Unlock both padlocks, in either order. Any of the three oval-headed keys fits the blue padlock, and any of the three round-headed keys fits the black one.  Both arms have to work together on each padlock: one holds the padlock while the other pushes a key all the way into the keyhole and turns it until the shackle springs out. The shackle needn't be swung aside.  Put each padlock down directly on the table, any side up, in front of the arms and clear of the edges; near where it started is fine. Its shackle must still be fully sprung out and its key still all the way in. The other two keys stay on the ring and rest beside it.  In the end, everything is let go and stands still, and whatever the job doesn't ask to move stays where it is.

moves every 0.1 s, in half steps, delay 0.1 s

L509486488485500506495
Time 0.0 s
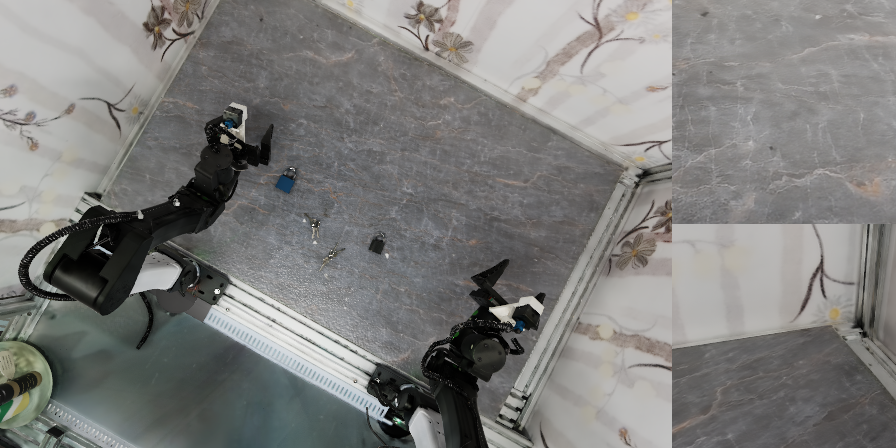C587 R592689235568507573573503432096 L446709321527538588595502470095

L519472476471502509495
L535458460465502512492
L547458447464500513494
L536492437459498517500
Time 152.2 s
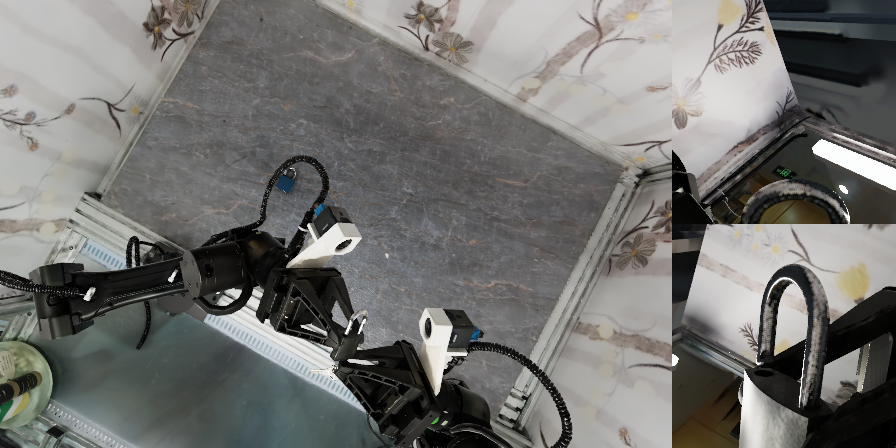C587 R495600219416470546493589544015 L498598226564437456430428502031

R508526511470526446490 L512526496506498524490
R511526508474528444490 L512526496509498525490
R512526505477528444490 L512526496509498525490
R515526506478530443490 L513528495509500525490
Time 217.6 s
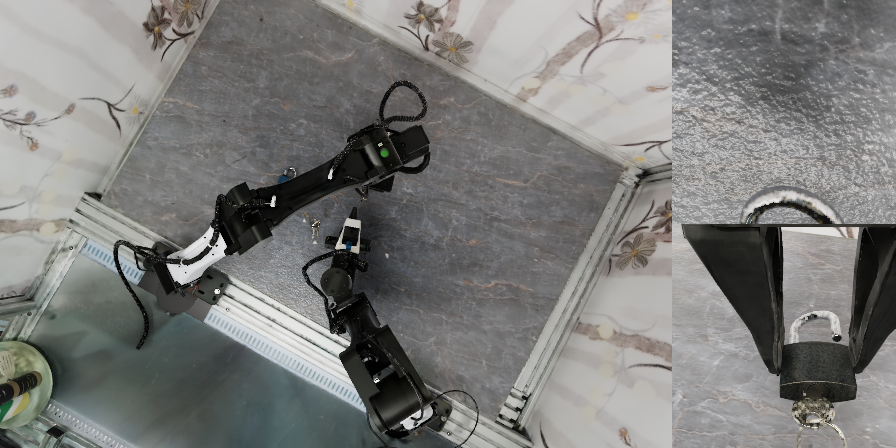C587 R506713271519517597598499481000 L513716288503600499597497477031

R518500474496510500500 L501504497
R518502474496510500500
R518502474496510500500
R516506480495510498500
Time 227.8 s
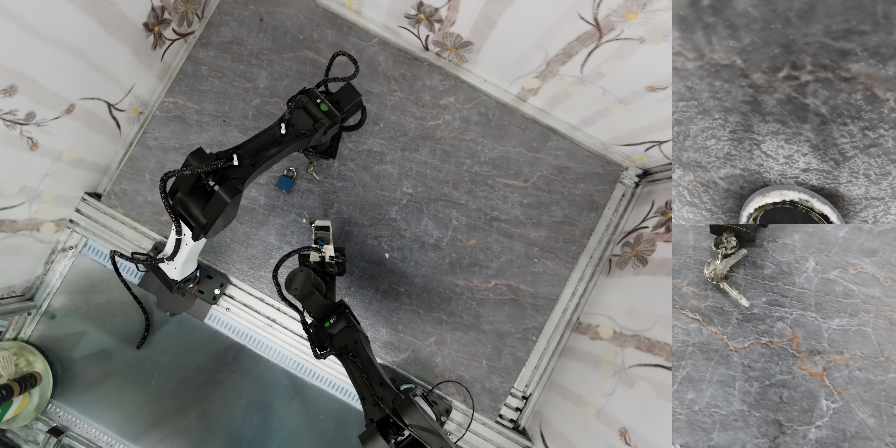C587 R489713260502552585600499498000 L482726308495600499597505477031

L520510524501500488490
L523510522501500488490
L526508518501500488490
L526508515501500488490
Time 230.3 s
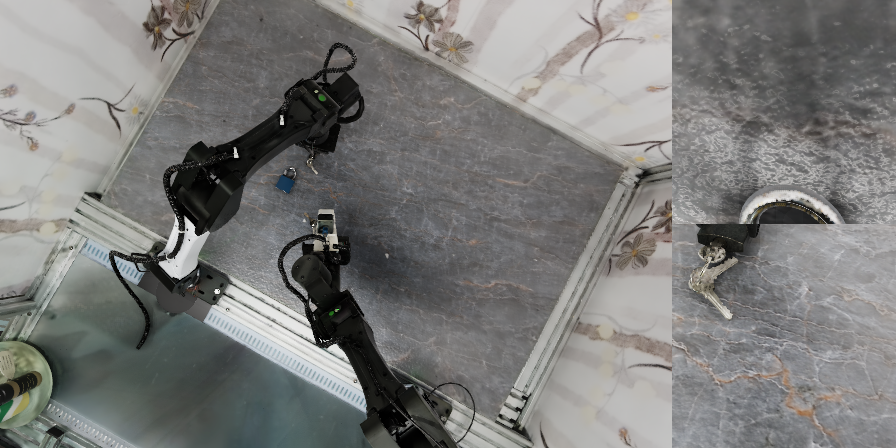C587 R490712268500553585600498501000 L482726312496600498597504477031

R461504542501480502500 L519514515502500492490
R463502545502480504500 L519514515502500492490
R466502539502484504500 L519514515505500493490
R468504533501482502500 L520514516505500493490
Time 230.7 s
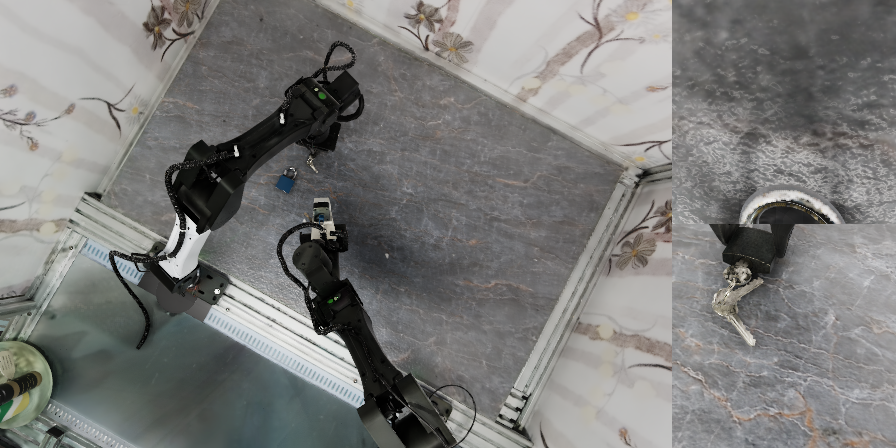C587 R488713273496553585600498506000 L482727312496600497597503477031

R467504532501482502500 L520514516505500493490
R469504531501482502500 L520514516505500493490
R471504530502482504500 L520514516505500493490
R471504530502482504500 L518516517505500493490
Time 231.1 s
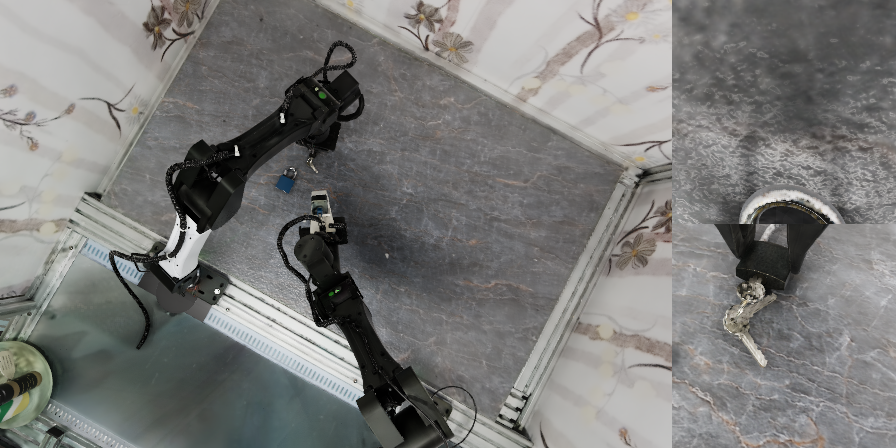C587 R487713276493553584599498510000 L482727312496600497597503477031

R471504527502484504500 L518516517505500493490
R473502521502486504500 L519516519505500493490
R473500517502488504500 L519518519505498493490
R475502513502488504500 L519518519505498493490
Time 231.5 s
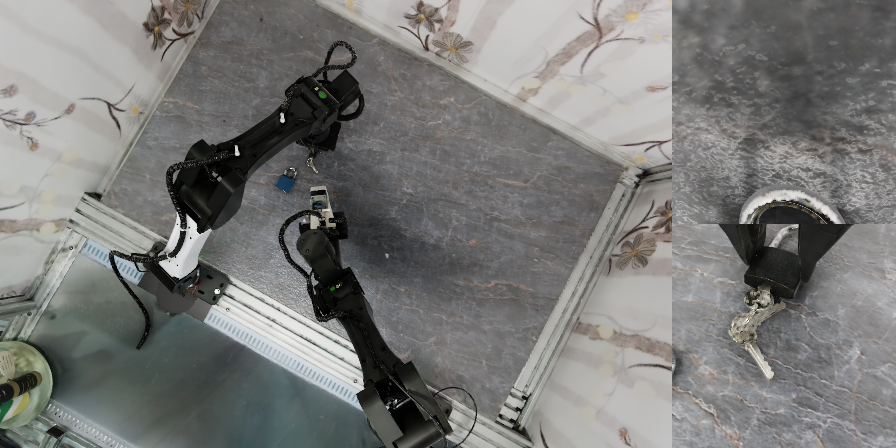C587 R486713277490554584599498513000 L482727312496600497597503476031

R475502513502490504500 L518518517505498493490
R477502512502490504500 L518516517505500493490
R481500510504492503500 L518516517505500493490
R488498507503494501500 L518516517505500493490
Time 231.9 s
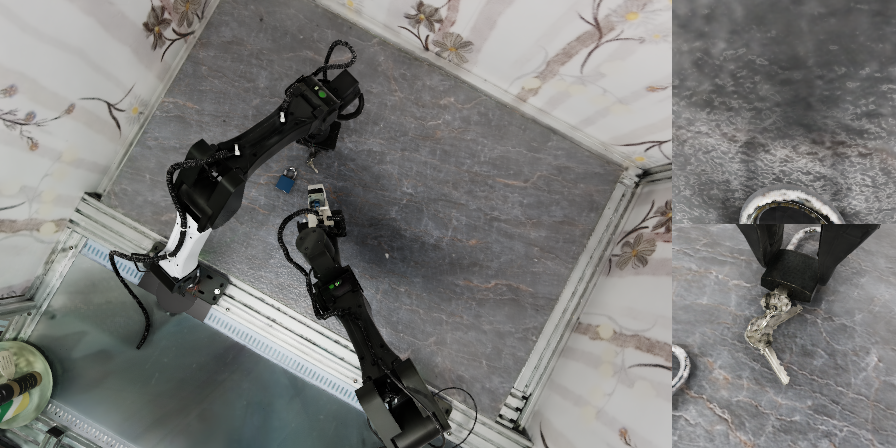C587 R484714278487554583599499516000 L482727312497600496597503477031

R493496504 L518516517506500494490
R496496502 L518516517506498494490
L518516517506498494490
L518516517508500493490
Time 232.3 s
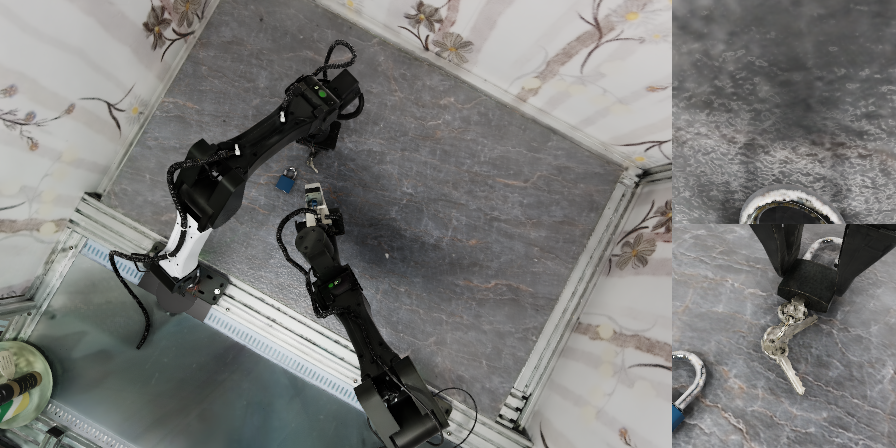C587 R483713279486553584598499518000 L482727312496600496597503477031

L518516517508500493490
L518516517508500493490
L518516517508498493490
L518516517508500493490
L522516515508500493490
L526516513508500493490
L529516512508498493490
L533516510508500493490
L536516508508500493490
L539514509508500493490
L539514509507498492490
L540514506507498492490
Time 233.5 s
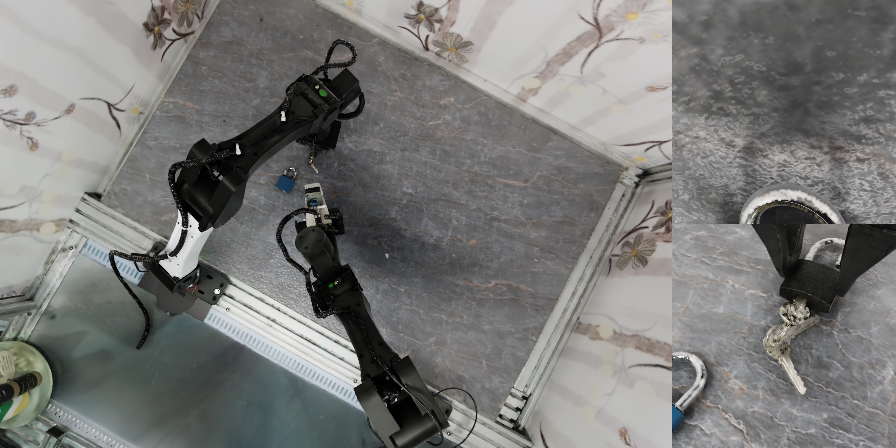C587 R483713279486552584598499518000 L483727313496600496597503477031

L539514504508498493490
L536514503508500493490
L536514503507500492490
L534514504505500493490
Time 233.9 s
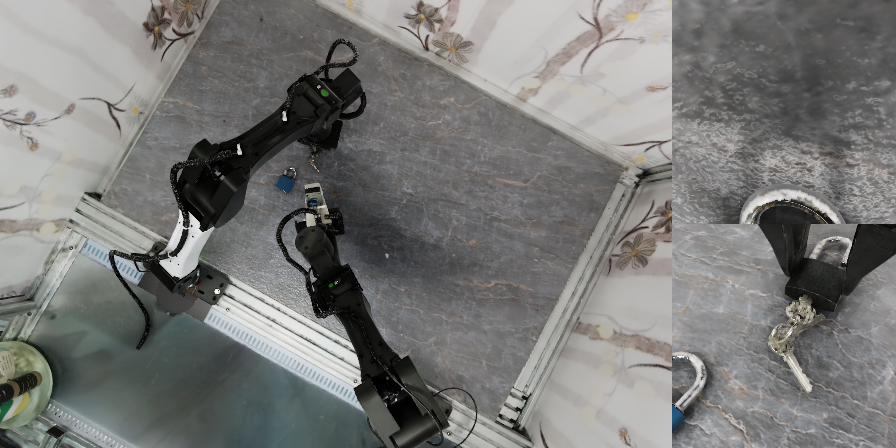C587 R483713279486552584598499518000 L484727313496600497597503477031

L534514504505500493490
L532514505505500493490
L531514503505500493490
L531514503505500493490
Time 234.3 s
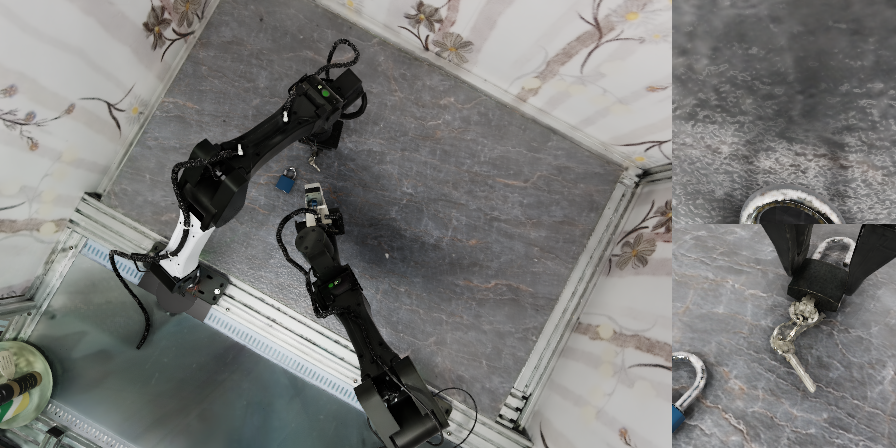C587 R483713279486552584598499517000 L484727313496600497597503477031

L531514503505500493490
L531514503505500493490
L531514503505500493490
L531514503505500493490
L530514504505500493490
L530514504505500493490
L530514504505500493490
L530514504505500493490
L530514504505500493490
L528514505505500493490
L527514504505500493490
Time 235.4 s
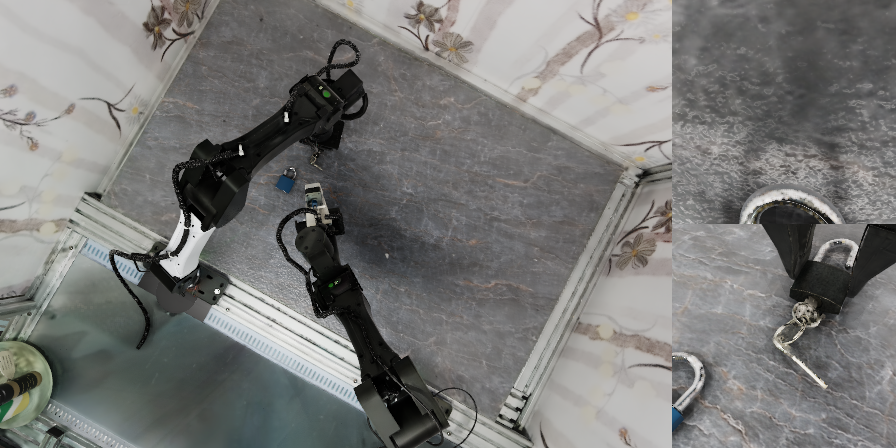C587 R483713279486552584598499517000 L485727313497600497597502477031

L524512503503500494490
L521508497
L520508496
L520508496
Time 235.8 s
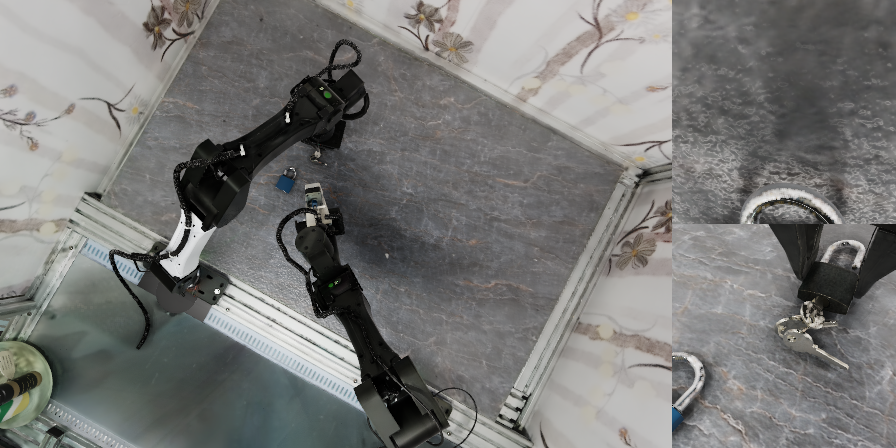C587 R483713279486553584598499517000 L486728314498600498597502477031

L520508496
L520508496
L520508496
L520508496
L520508496
L520508496
L520508496
R510502476507508501500 L514498497
R520502453514516501500 L508486498
R536496437522522502500 L511460494
R536468440531526506500 L515432490
R542438459541528512500 L525410479
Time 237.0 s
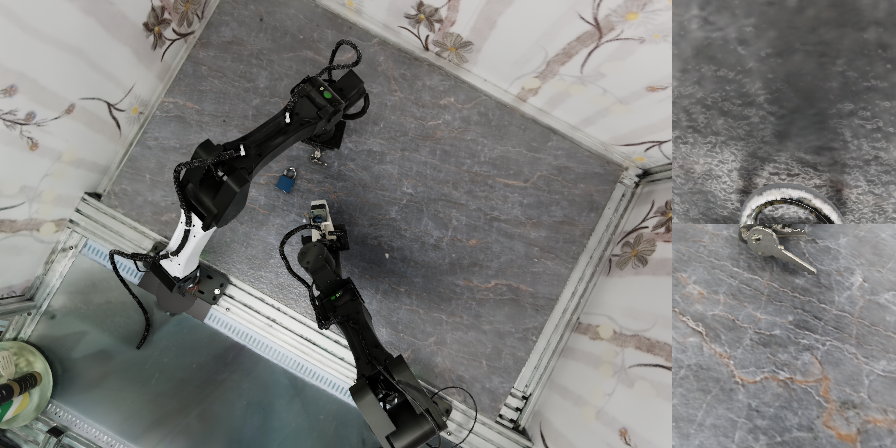C587 R489722268495554584599492511000 L486727314498600499597502477031

R549432469544530515500 L535394463
R556440477544530515500 L541402437
R556446481543530513500 L546414413
R552446495543530513500 L552432399494500501490
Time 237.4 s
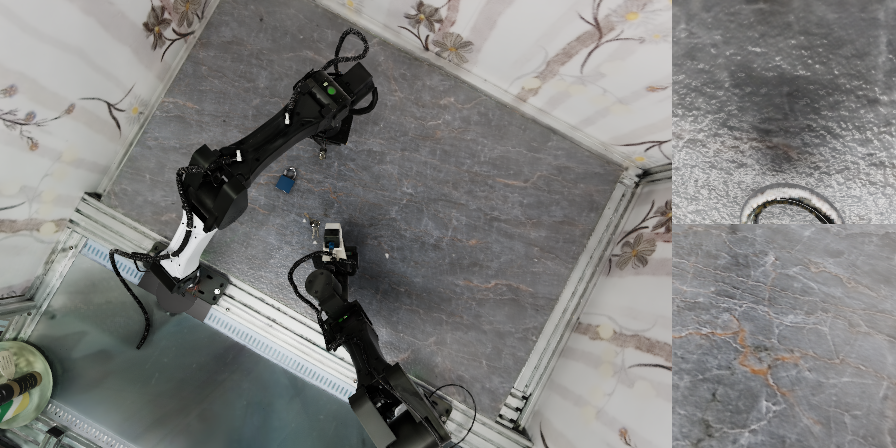C587 R499719261506540591600491497000 L492718312499600502597501477031

R548452504541530512500 L553440401
R541464521539528509500 L553450405496496497490
R539474529535528506500 L552458411496494497490
R527476524528520505500 L548466417496494497490
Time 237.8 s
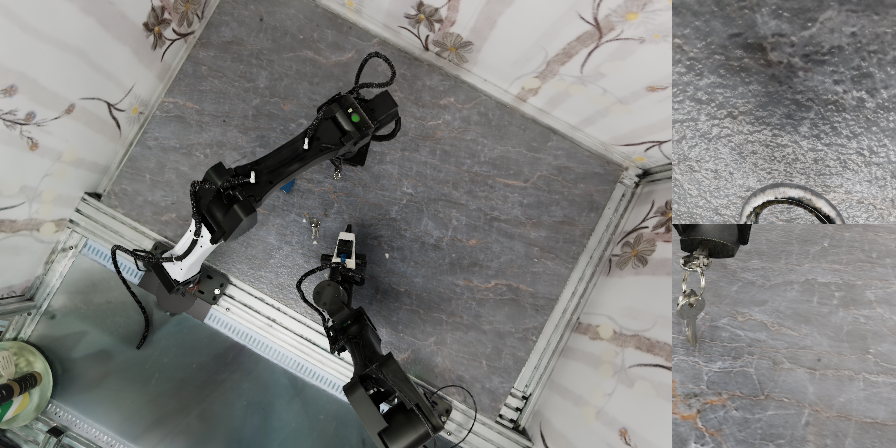C587 R505717262517526595598494484000 L501716300498600501597502475031

R516468521522514506500 L543470424496494497490
R505464513517508507500 L534476434496494497490
R499472512513504507500 L521472450496494497490
R499480507509502504500 L517472456496496497490
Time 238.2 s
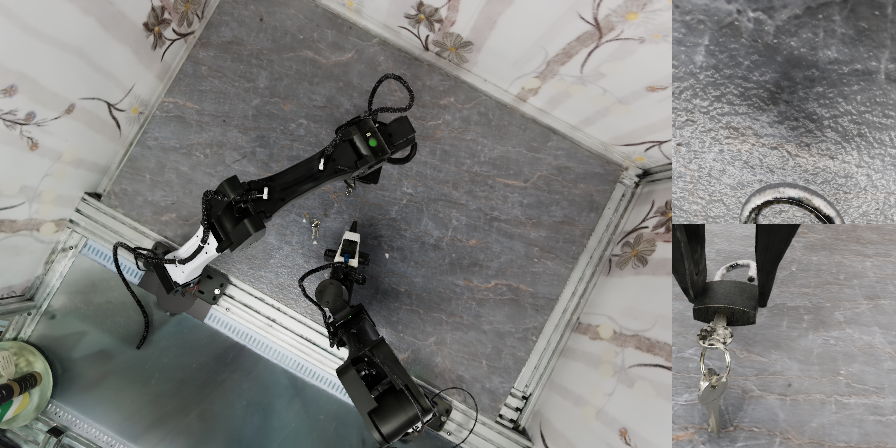C587 R507715263522521595598497478000 L507717292498600501597502476031

R499484507506502503500 L517472461495496496490
R499486507505502502500 L519474460
R500492504 L523472458
R501496502 L523472458
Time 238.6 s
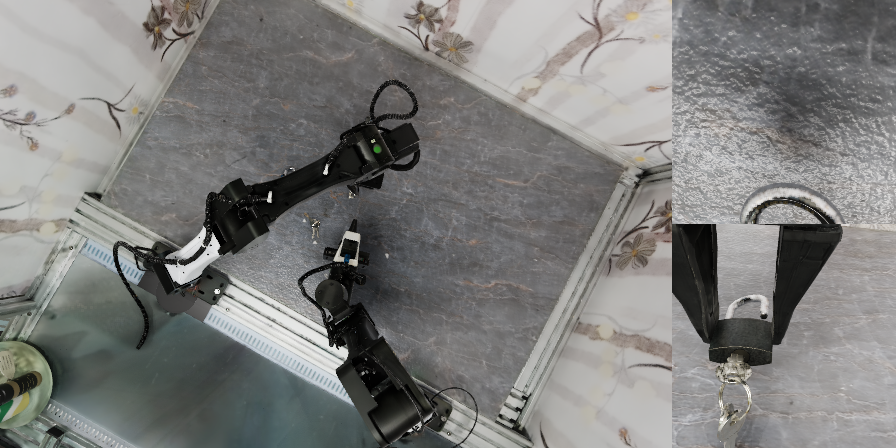C587 R506713264523518596597499477000 L508718290498600501597503477031

L523472458
L520474462
L518474463
L516468466
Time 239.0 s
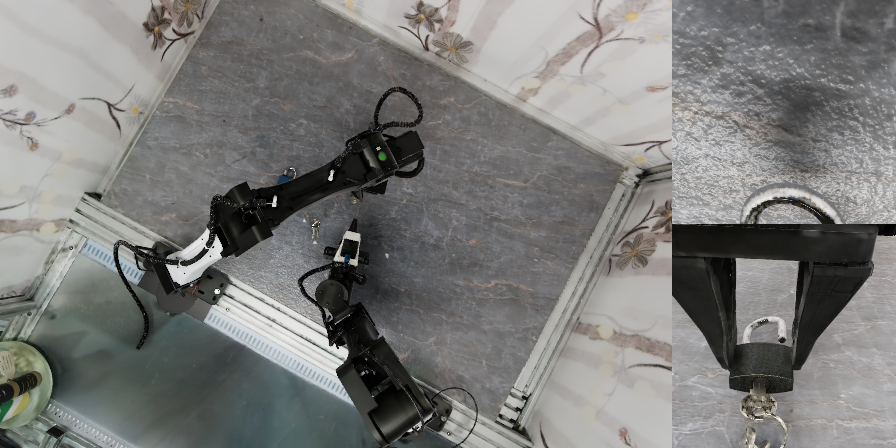C587 R506712264523517596597499477000 L510720288497600501597503477031

L513464470497500495490
L513462473497500495490
L511462474497500495490
L509462475
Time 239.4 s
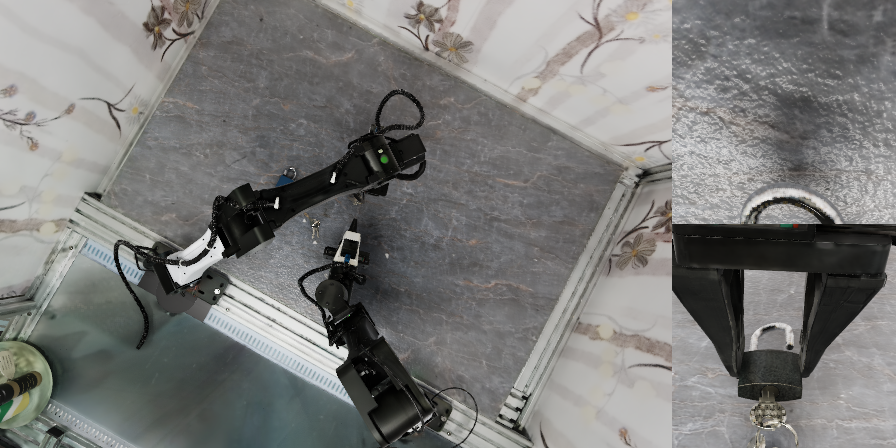C587 R506712264523517596597499477000 L510720287498600501597503478031

L508464473
L505466477
L501470481
L498474488
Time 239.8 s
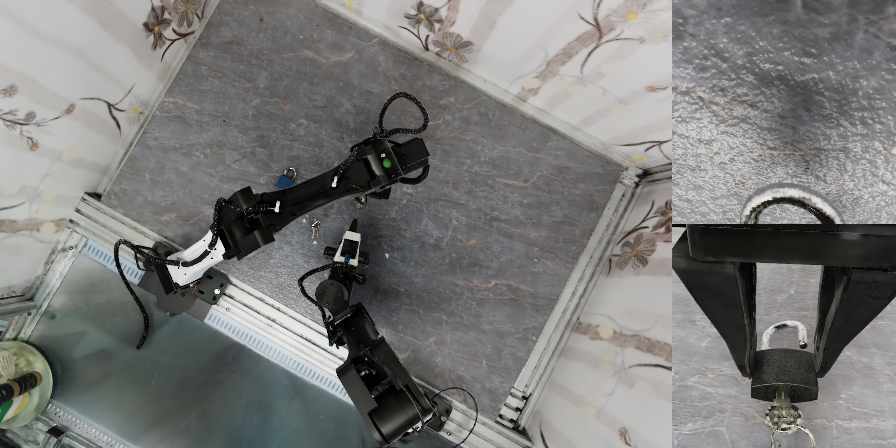C587 R506712264523517596597499477000 L512719285498600501597502477031

L497478495
L502478499
L503480501
L501484502
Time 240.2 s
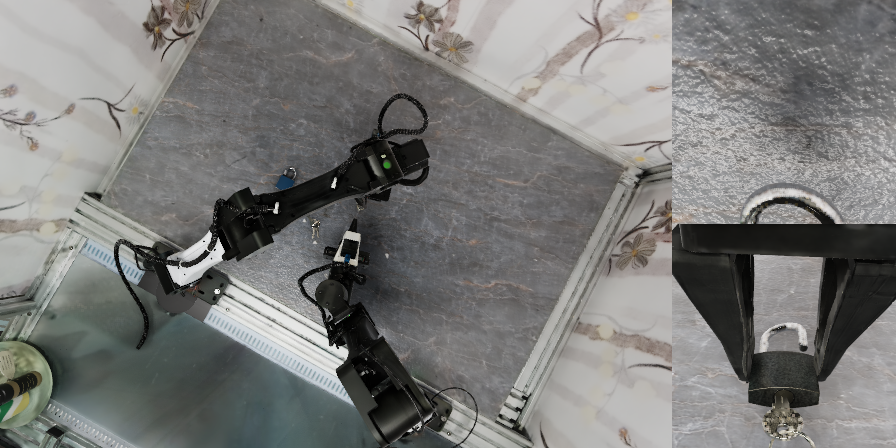C587 R506712264523517596597499477000 L511717284498600499597502477031

L502492504
hold
L501504502
L500506500
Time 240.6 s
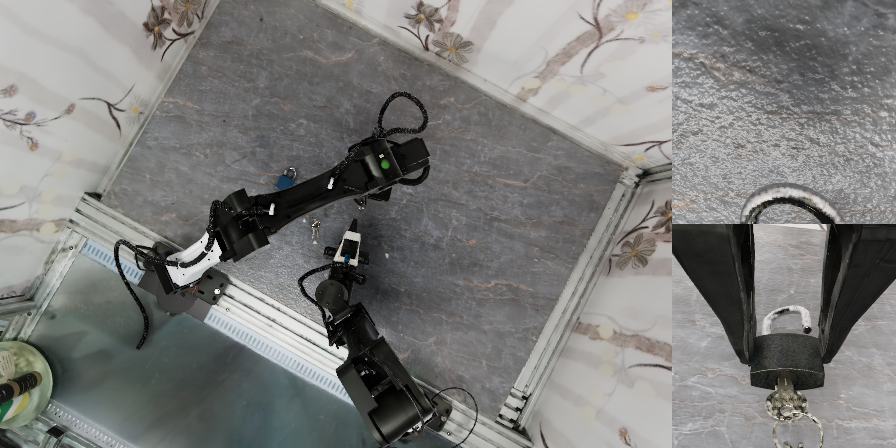C587 R506713264523517596597499477000 L511715284500600500597500477031

L500506500
L500506500
L500506500
L500506500
L500506500
L501504502
L500506500
R503504519 L500504500
R507504535 L500504500
R507502537 L500504500
R499496539 L500504500
R492496536501492502500 L498504501
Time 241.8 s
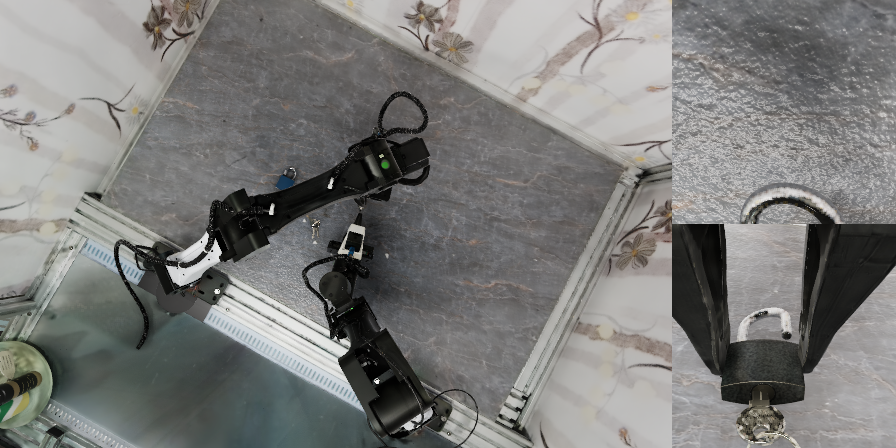C587 R510714269526518595597498474000 L512715284500600500597500477031

R489496533501492502500 L498504501
R491496530501494502500 L498504501
R489496526501494502500 L500504500
R490496524501494502500 L499504498
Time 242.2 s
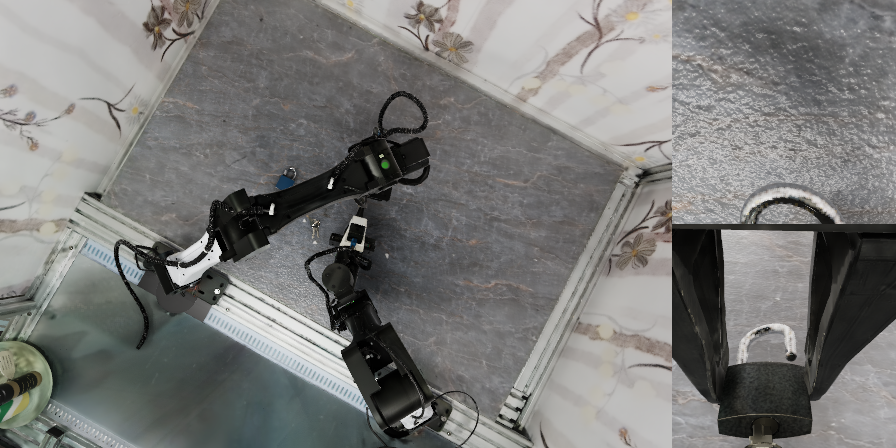C587 R510714273525518595597498475000 L512715284500600500597500477031

R490496524501494502500 L497504499
R492496523 L497504499
R492496523 L497504499
R491496521 L496504497
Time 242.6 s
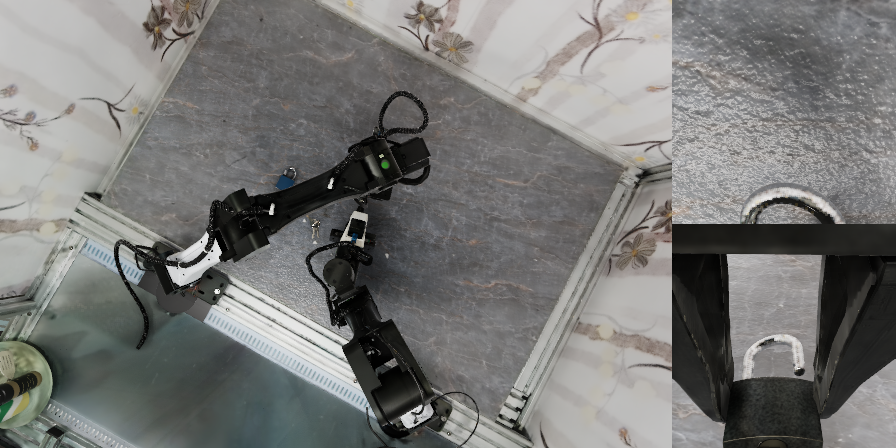C587 R510714275525518595597499475000 L512715285500600502597500477031

R491496516 L495504496
R490496515 L494504494
R491496512 L495504491
R491496512 L495504491
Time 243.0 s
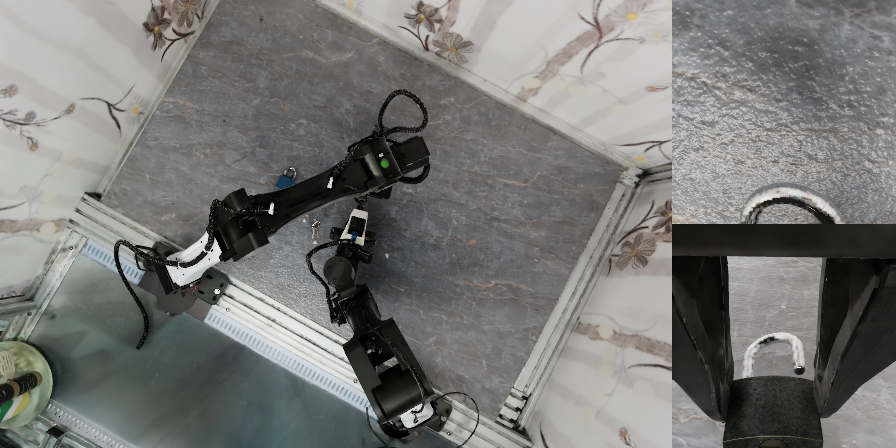C587 R510715276524518595597499475000 L512715285500600502598500478031

R491496512 L495504491
R492496511 L496502493
R492496511 L498502492
R495494507 L499502489
R497496506 L499502489
R496494505 L500502487
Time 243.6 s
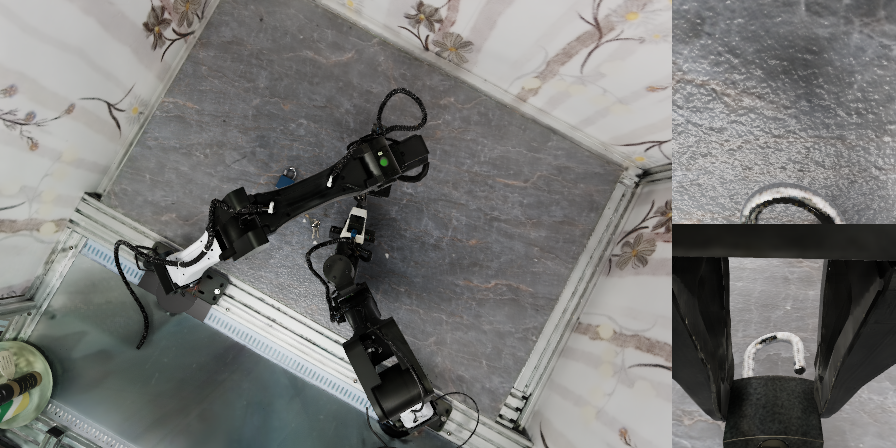C587 R510715276524519595597498476000 L511715286500600503598501478031

R497496504 L500502487
R497494504 L500502487
R497496504 L500502487
R497496504 L500502487
R497496504 L501502488
R497496504 L501502488
R497496504 L501502488
R499494503 L501500488
R499494503 L501500488
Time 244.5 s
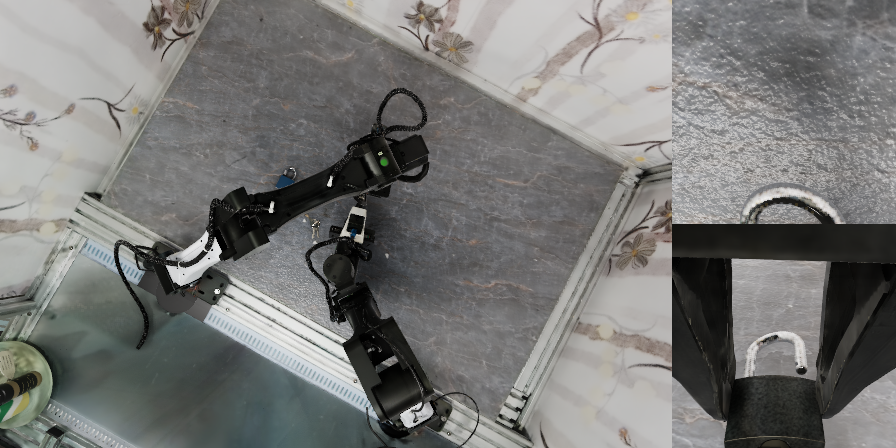C587 R509715276523519595597498477000 L511716286499600503598501478031

R499492503 L501500488
R495492491 L501500488
R493490479 L501500488
R491486462 L501500488
R488484449 L501500488
R493482445 L502498492
R494480451 L507496505
R497482456504504503500 L510496518506498494490
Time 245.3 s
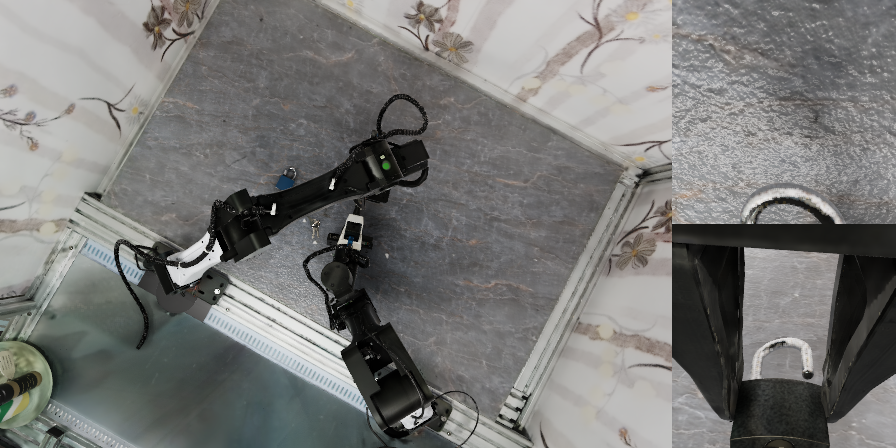C587 R507715271521520596598497479000 L510716281497600496597502477031

R500482459505506504500 L508496527511498494490
R508480459505508504500 L503496535513498495490
R509476461507510505500 L502496538514498497490
R511474462507510505500 L502496533512498498490
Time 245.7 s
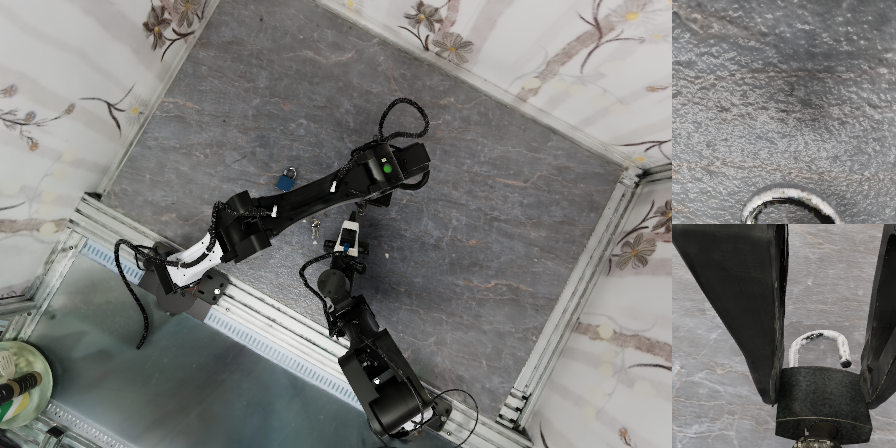C587 R506715268519521596598496481000 L512716280499600495597500476031

R510476460507510505500 L499496528511498499490
R512476464507510505500 L501496522508498498490
R513476473507510505500 L501496515506498499490
R514476476507510505500 L501496506
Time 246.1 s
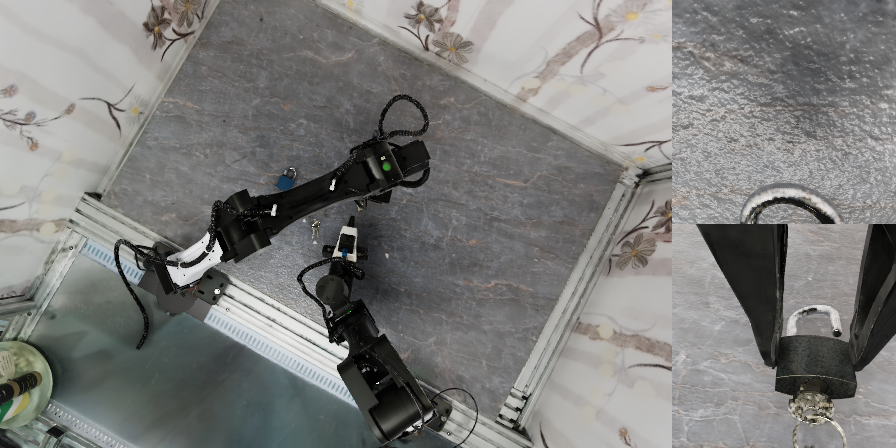C587 R505715266519521596598495482000 L512716283499600499597501477031

R515478478507510505500 L501496502
R515478478507510505500 L502496499
R515480478507510505500 L502496499
R512480484507510505500 L502496499
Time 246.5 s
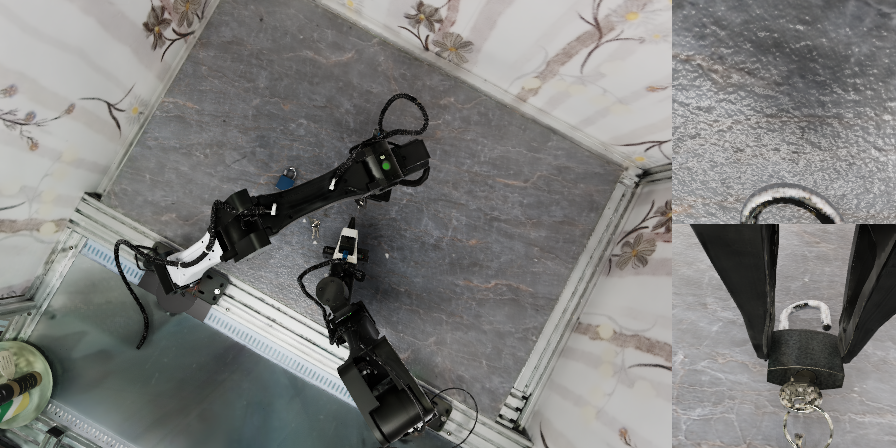C587 R506713264520520596598496480000 L512716283499600500597501477031

R507486492505508504500 L502496499
R506494494502506504500 L502496499
R505500497 L502496499
R502504499 L502496499
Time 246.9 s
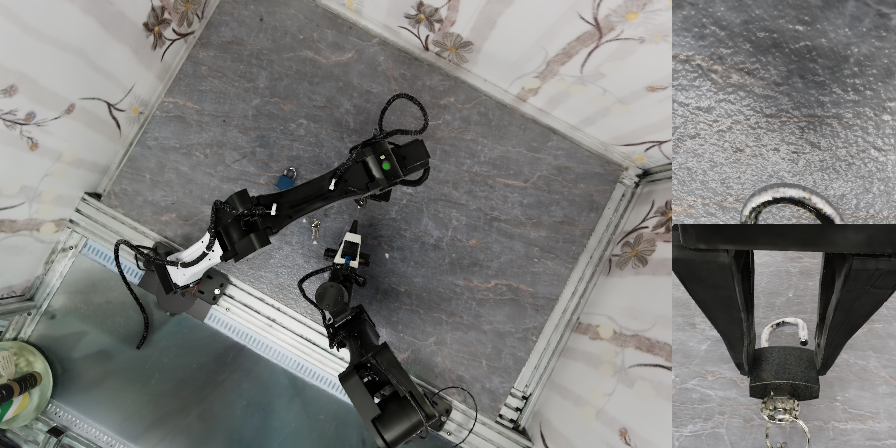C587 R507711263523517596597499476000 L512716284499600500597501477031

R500506500
R498506501
R498506501
R498504501 L498500496
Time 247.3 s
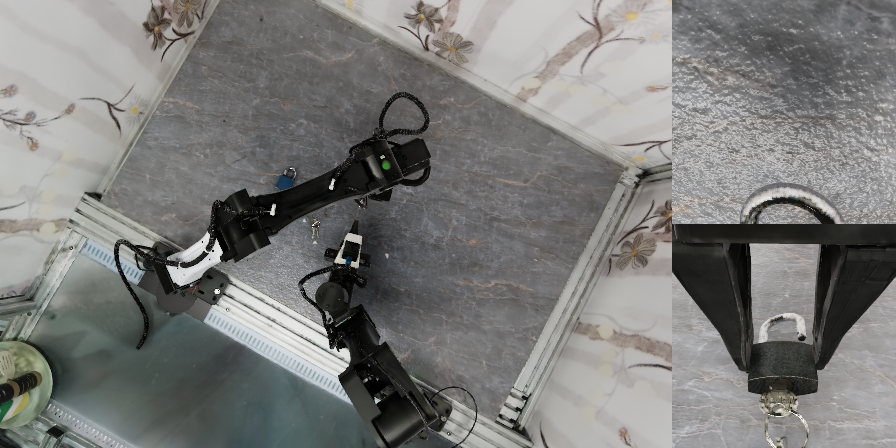C587 R507711263524517596597500476000 L512716284499600500597501477031

R498504501
R497506499
R498504501
hold
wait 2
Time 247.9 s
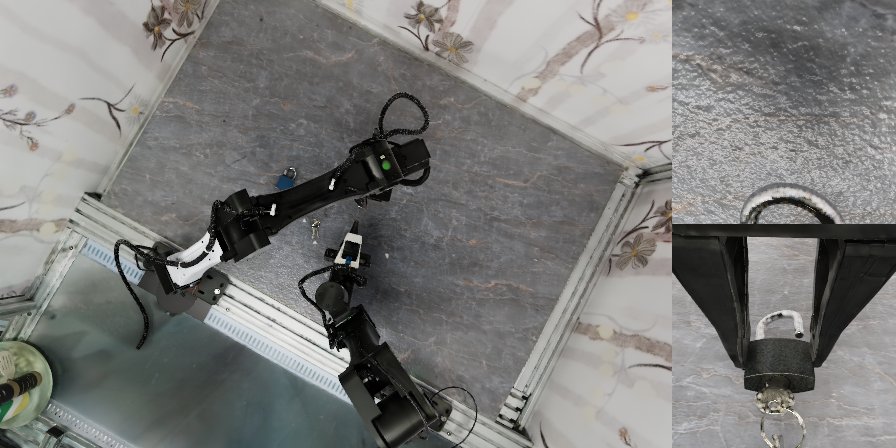C587 R507711263524518595597499476000 L512716284499600500597501477031

hold
hold
R496500502496492500500 L493502508497490499490
R497500504491486500500 L485504519497478499490
R495500507488482499500 L477508529496470500490
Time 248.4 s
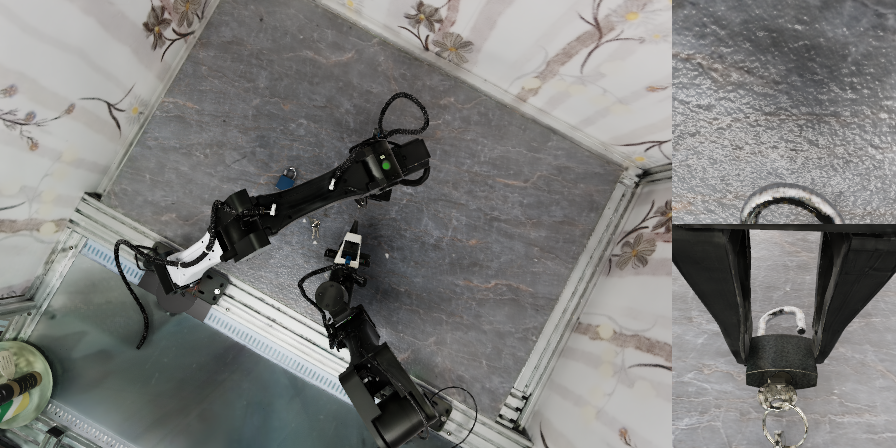C587 R506712263521520596598498479000 L511716284499600500598501480031

R496500509486480499500 L471510534496464500490
R498506513483478498500 L470518532494464501490
R494510515480476497500 L474520528493466499490
R492510518480476497500 L479518525492470498490
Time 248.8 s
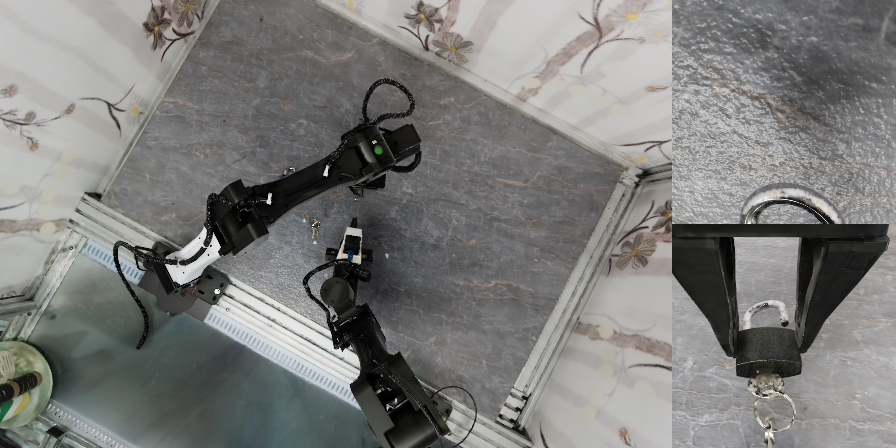C587 R506711265513526596599498487000 L507718290498600497600502497031

R488508520481474499500 L481522524492474498490
R484502525483474498500 L482524526492478498490
R484500525483474498500 L482528526492480498490
R484498525483474498500 L482532526492484498490
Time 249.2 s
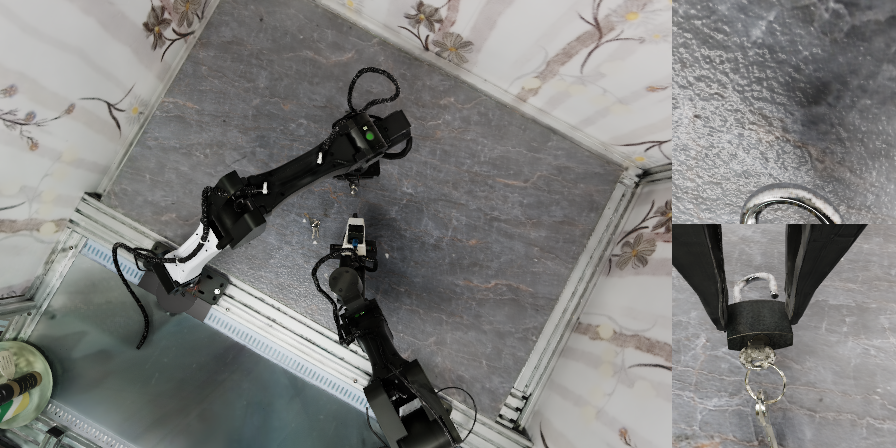C587 R506713269504535594600498497000 L504719295500600495600501509031

R484498525483472498500 L479538525491488500490
R485498522485472497500 L479540525491492500490
R485496519485472497500 L479544525491494500490
R484496516486472499500 L480548527492496502490
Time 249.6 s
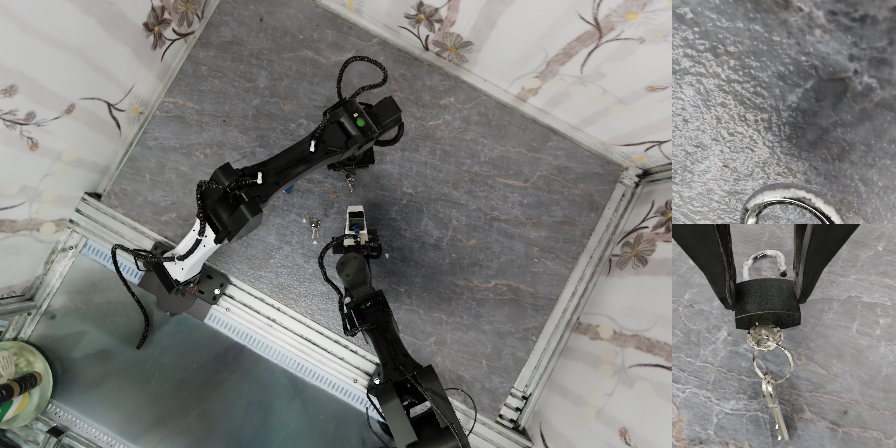C587 R505714272494544590600498507000 L501720299503600493599498515031

R485492515486474499500 L479552525493500504490
R487490509491480500500 L484548516493502504490
R488490507493480499500 L488540516495504503490
R490490503493482499500 L488534516495504503490
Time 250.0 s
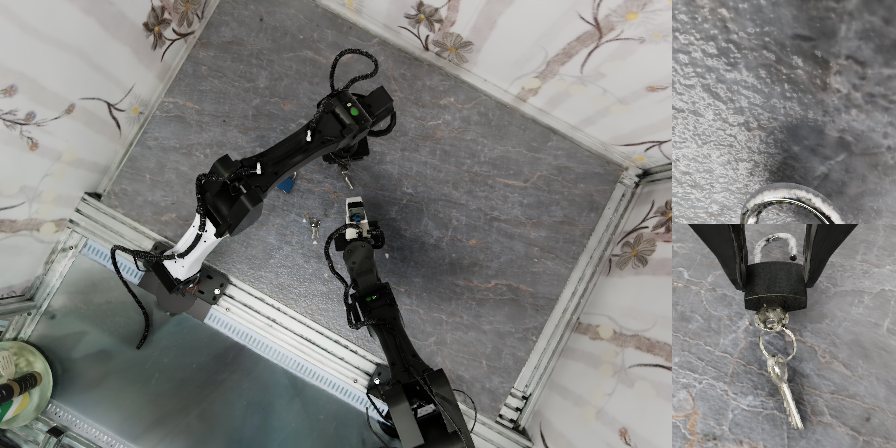C587 R504715273486550585599499516000 L499723303502600492599500516031

R492486507495484498500 L489534517
R493480508497486499500 L491530516
R493480508500488500500 L488528516
R495482507503492501500 L489526513
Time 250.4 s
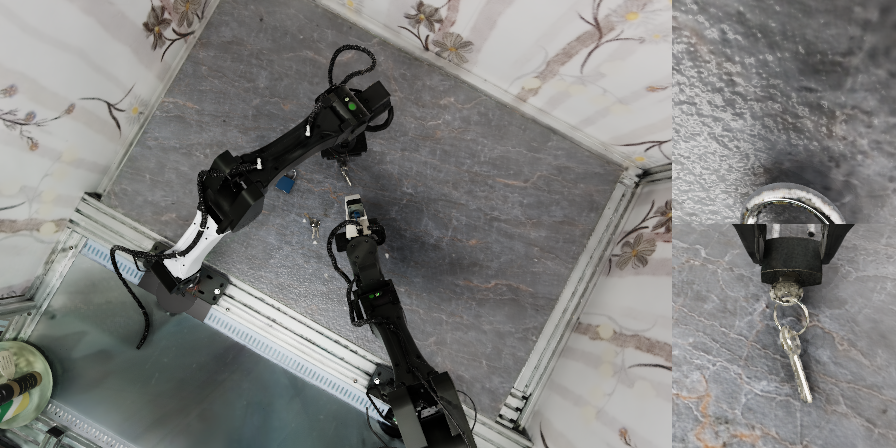C587 R503715273482554582598500521000 L498724306502600492599499516031

R498482508504494500500 L486526512
R496480509504496500500 L485526510495502503490
R498478508506496499500 L486526503495502503490
R498480508507496501500 L490526499495502503490
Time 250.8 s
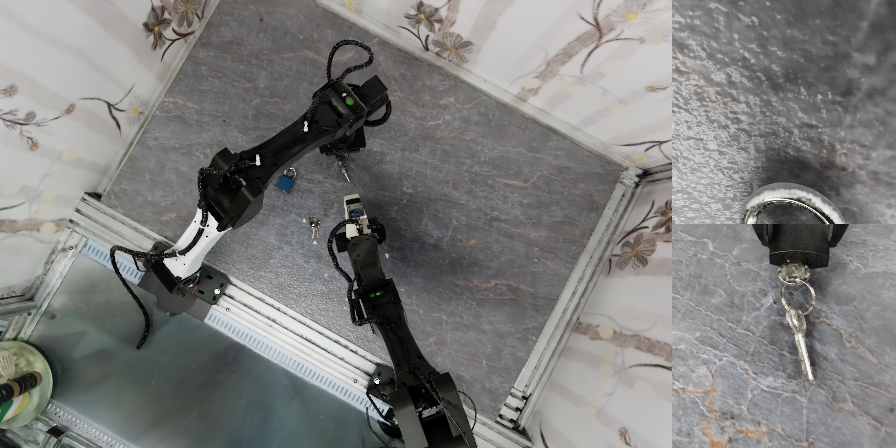C587 R503715273481555581597500523000 L497724308502600492599499516031

R499484507 L491526496495502503490
R500490504 L493526495495502503490
R498492505 L493526495495502503490
R497494504 L494524497495502503490
